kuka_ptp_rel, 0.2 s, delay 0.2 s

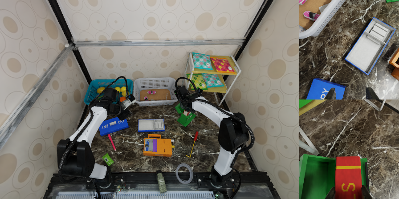R joints 26 106 86 -49 42 62, 423 -230 157, 51 -49 -71, -70 -71 -1, 30. L joints -7 83 69 -47 28 40, 341 186 189, 37 -51 -78, -81 -59 1, 37. Camera -122 65 875, 64 0 -77, 0 -100 0

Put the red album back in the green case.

R: PTP_REL {A1 -0.10, A2 0.10, A3 -1.00, A4 1.15, A5 -0.03, A6 -0.12}
R: GRIP(0.0)
L: GRIP(37.1)
